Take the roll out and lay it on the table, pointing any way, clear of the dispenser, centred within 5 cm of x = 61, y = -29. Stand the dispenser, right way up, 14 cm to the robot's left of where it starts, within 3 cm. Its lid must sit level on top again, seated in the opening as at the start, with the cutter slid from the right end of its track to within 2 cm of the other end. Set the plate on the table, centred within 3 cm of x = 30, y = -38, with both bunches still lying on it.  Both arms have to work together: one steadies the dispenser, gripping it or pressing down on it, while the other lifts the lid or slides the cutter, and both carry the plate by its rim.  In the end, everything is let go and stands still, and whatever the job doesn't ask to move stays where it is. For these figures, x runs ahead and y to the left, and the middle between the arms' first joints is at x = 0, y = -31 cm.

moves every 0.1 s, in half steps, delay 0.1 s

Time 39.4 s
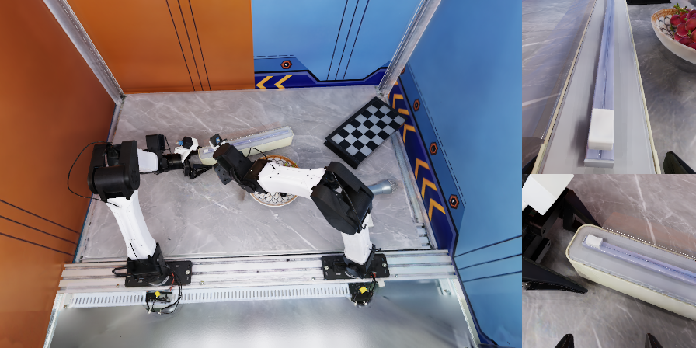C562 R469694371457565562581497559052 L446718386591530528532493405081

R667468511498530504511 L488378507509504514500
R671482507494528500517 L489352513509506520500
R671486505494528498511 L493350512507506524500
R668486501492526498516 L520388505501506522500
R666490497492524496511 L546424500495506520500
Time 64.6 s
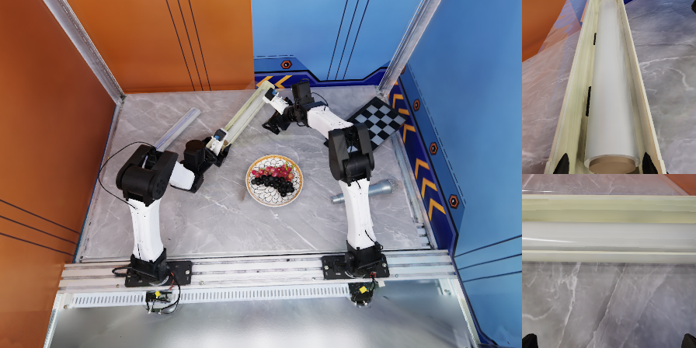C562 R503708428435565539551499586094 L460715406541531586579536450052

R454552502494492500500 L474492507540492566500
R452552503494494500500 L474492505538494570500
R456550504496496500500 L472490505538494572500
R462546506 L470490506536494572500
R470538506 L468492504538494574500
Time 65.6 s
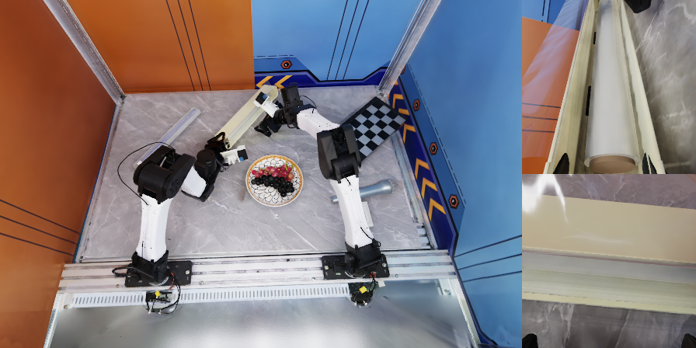C562 R495716430434565537548499588094 L460712407524514596511598483052

R488524499 L478492501525498549500
R490522499 L482488501520498541500
R492512498 L482486501516498535500
L484488501516500533500
R500496502 L482490501514500533500
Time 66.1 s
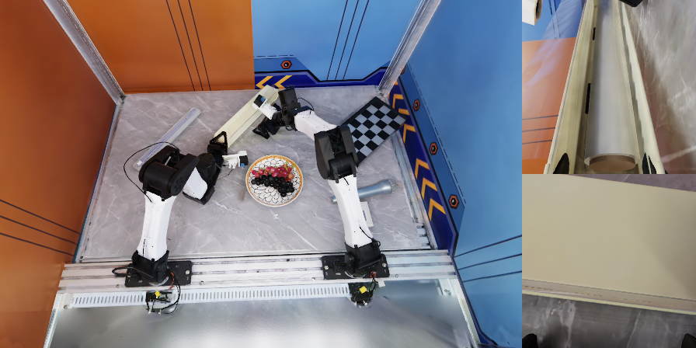C562 R493719430434566536548500588094 L459709407523506597486599497052

R502496502 L482490501514500531500
L482492501512500529500
L482494501509500528500
L482498501507500522500
L482502501503500518500
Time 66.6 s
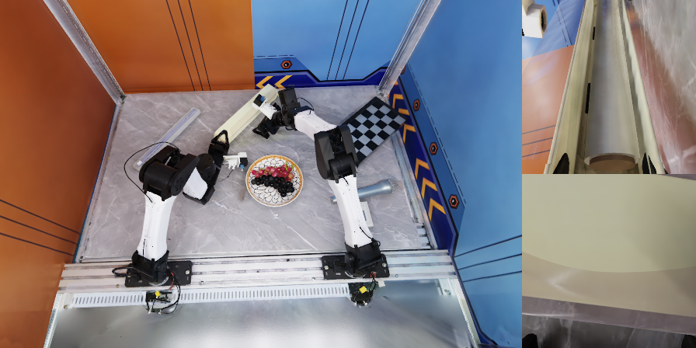C562 R493719430434566536548500588094 L460706407523502597469595506052

L480504501501498512500
L480508501498498508500
L480510501
L480510501
L482510501
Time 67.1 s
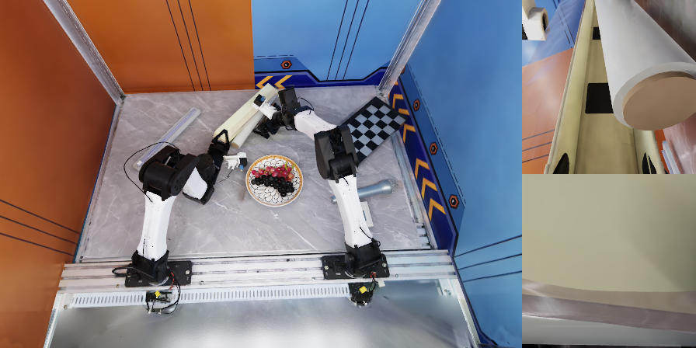C562 R493719430434566536548500588094 L459705407523501597465593508052

L490510499
L498510498
L500508498
L500508500
L500508500
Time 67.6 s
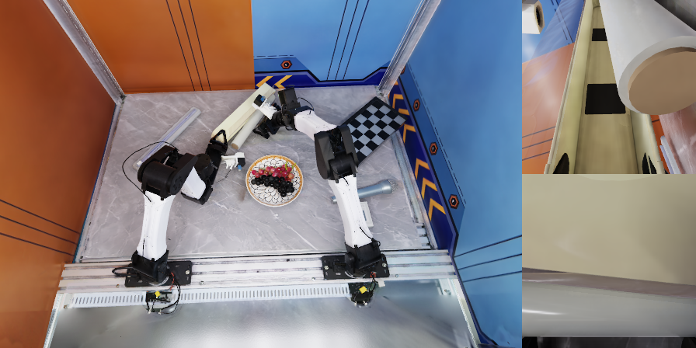C562 R493719430434566536548500588094 L457706407523501597464593507052

L500506500
L500506500
hold
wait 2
R504494496 L500490502500500492500
R508488494 L498478504499498484500
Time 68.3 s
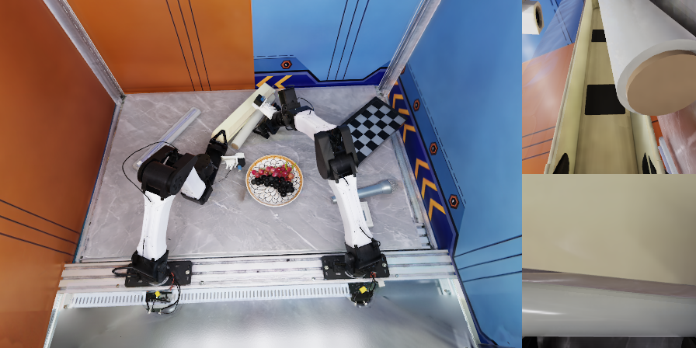C562 R493719430434566536548500588094 L457706407523502597466594507052

R521476487 L496468506494498464500
R531464476 L496460506491496448500
R537442472 L494452504486496433500
R535424474 L496440502486496421500
R518416471502498500500 L498430500483496411500
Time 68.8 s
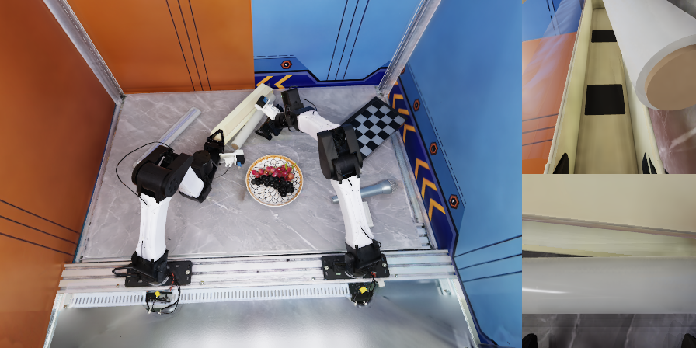C562 R497715427434566536549501587094 L455708407521512597488599490052

R502418464 L500418500485498403500
R484424455496496496500 L500412496487498399500
R473428449494498494500 L498410492488498394500
R461430444492498494500 L495408484490500392500
R457424446492500492500 L495406480492502392500
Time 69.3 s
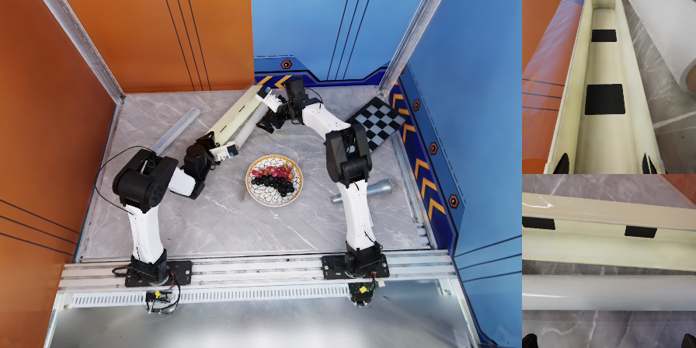C562 R495700422434566535547500588094 L450708403520528594536587466052

R464422456494502494500 L493398476494504392500
R474422465496506494500 L493390474498504394500
R489438473498506494500 L490384468501506398500
R497454478496506494500 L486380463505508404500
R501472486496506494500 L484382461507508409500
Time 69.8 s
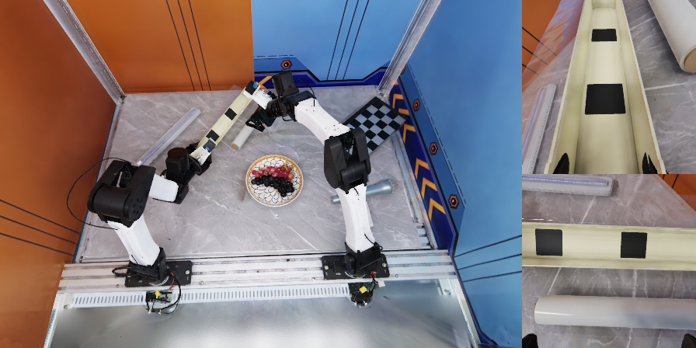C562 R487689416434567533545500589094 L440710391528540587575547454052

R505480490498506496500 L482386461510510417500
R506484492498506496500 L484396463512510427500
R504486492 L484406463515512439500
R504484492 L486414465520514453500
R504484492 L484418467526516465500
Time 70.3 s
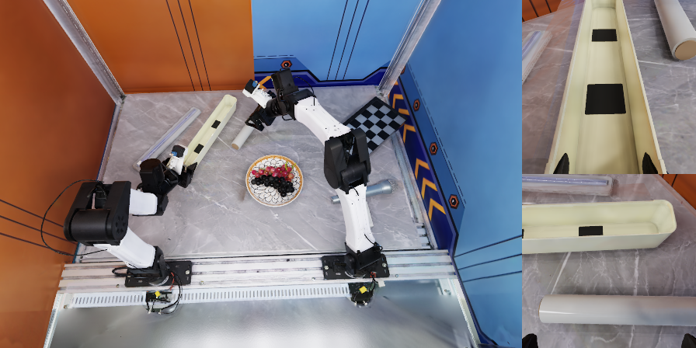C562 R488689416435569533547501588094 L428711377537543583590506456052

R502482492 L482420471533516478500
R502482496 L480424471537516488500
R502490498 L483428477538516494500
L485434481538516500500
R500506500 L494440494534518502500
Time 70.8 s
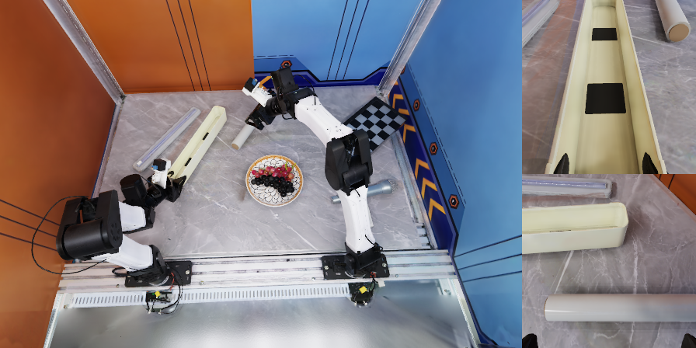C562 R488686415436569535548500588094 L420713365541541581591493458052

R500506500 L500448502532518502500
R500506500 L507446514532516504500
R498506500 L511444519532516504500
R498506500 L511442523532514504500
R498506500 L511440525532514504500
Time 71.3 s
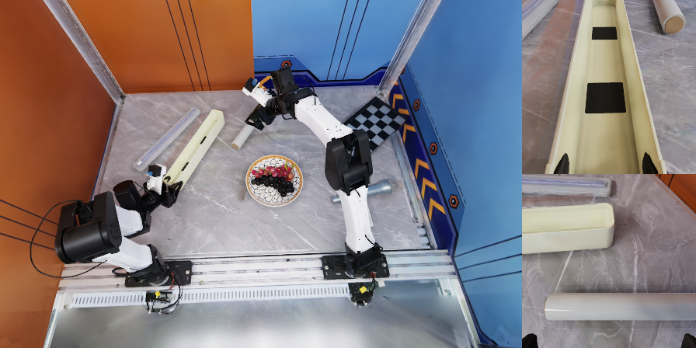C562 R488686415436569535548501588094 L419714362543541581590492456052

R500506500 L509440526532512504500
R500504500 L509440526532512506500
R500504500 L507440528532510506500
R498506500 L503442528530508508500
R500504500 L499446528530506508500
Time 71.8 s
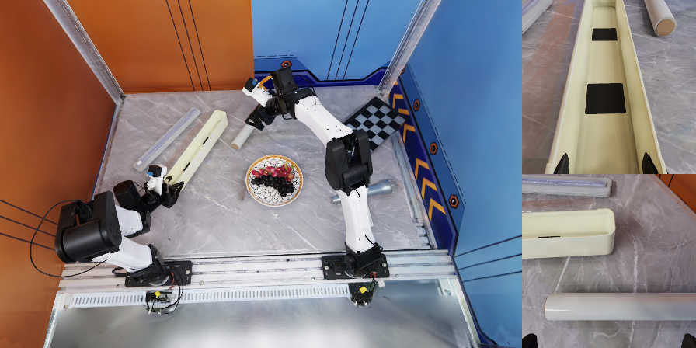C562 R488686415436569535548501588094 L420713362546538580588492453052

R500504500 L495452526526502509500
R500504500 L493456524524502509500
R500504500 L493466520518500507500
R500504500 L497476514514500505500
R500504500 L496486508508498504500
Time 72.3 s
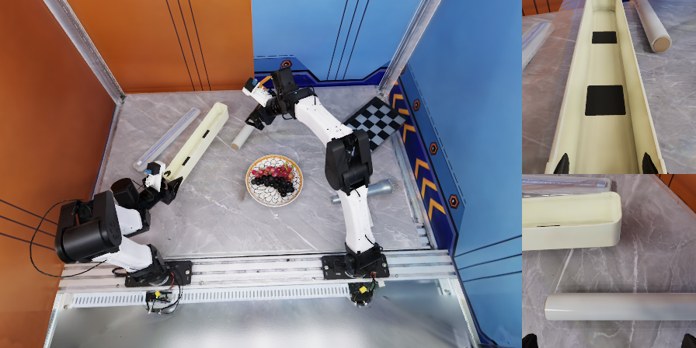C562 R488686415436569535548501588094 L420707365547531583587499451052

R500504500 L498494502
R500504500
R500504500
R498504500 L498504498
R500504500 L498504498
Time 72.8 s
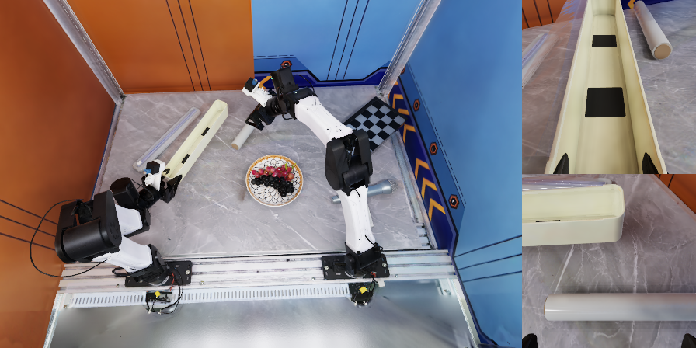C562 R488686415436569535548500588094 L420706366547530583587501451052

R500504500 L498504498
R500504500
R500504500
R500504500
R500504500
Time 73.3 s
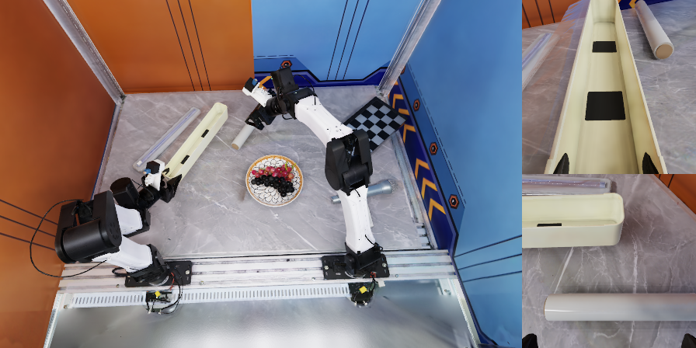C562 R488686415436569535548500588094 L420706366546530584587501452052

R500504500 L502504498
R500504500 L502504498
R500504500 L502504498
R500504500 L502504498
R500504500 L502504498
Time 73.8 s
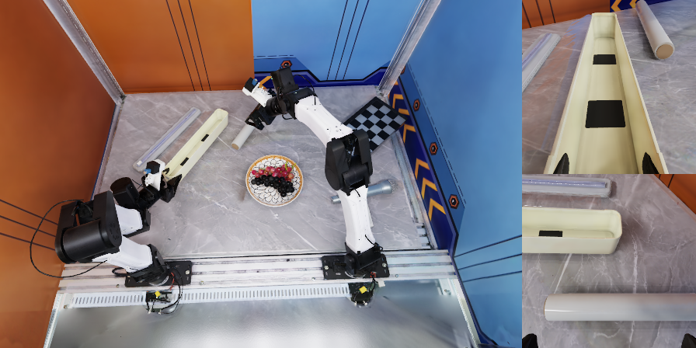C562 R488686415436569535548500588094 L420706366546530584588501452052

R500504500 L500504498
L500506498
L500508498
L500516498
L500522498
L500528500
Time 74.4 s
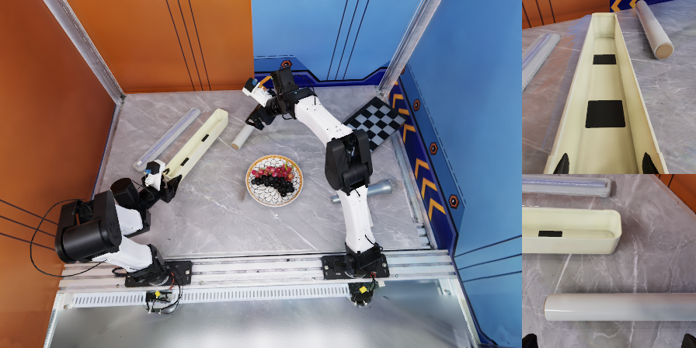C562 R488686415436569535548501588094 L420707366546529584588502452052

L500532498
L500536498498500498500
L500536496
L500536496
L500534496
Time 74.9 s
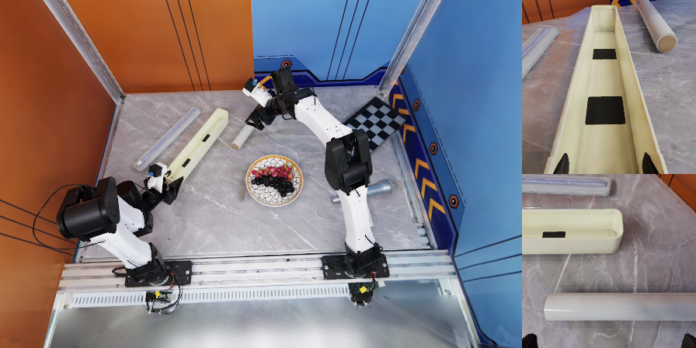C562 R488686415436569535548501588094 L420712366546529584588502452052

L500532496
L500530496
L500524496
L500522496498502496500
L500518496
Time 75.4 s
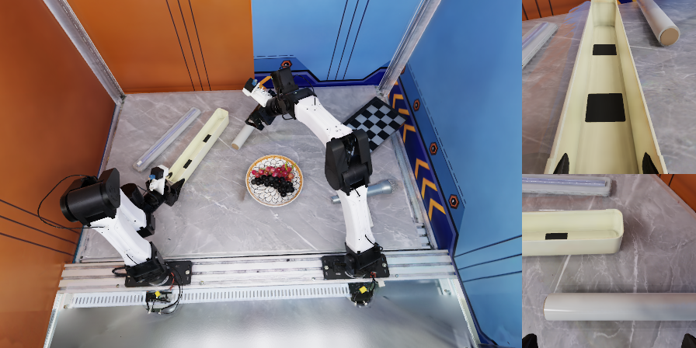C562 R488686415436569535548501588094 L420715366546528584587503452052

L500516494
L502512494
L502512494494502498500
L502512494
L502512496
L502512496
L502512496
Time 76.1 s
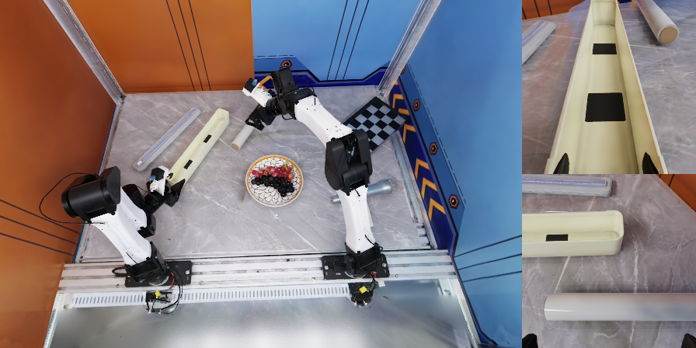C562 R488686415436569534548501588094 L420715366547528584587502451052

L502510496
L500508498
L500506498
L500504500
hold
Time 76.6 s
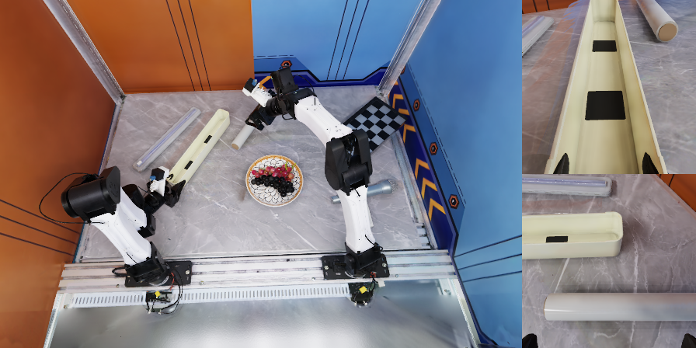C562 R488686415436569534548501588094 L420716365547529583587501451052

hold
hold
hold
L500498500502500500534
L500498500502500500534
